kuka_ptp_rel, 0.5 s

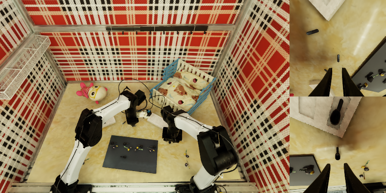R joints 22 95 58 -54 0 32, 251 -200 44, -1 0 -100, -17 -99 0, 31. L joints -38 137 120 -72 0 40, 368 21 46, 0 1 -100, -98 -22 -1, 22. Camera -118 -56 885, 64 0 -77, 0 -100 0

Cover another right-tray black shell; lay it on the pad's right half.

R: PTP_REL {A1 -0.07, A2 0.15, A3 0.03, A4 0.34, A5 0.02, A6 -0.18}
R: GRIP(29.8)
L: PTP_REL {A1 0.01, A2 0.13, A3 0.11, A4 -0.02, A5 0.00, A6 0.02}
L: GRIP(20.8)
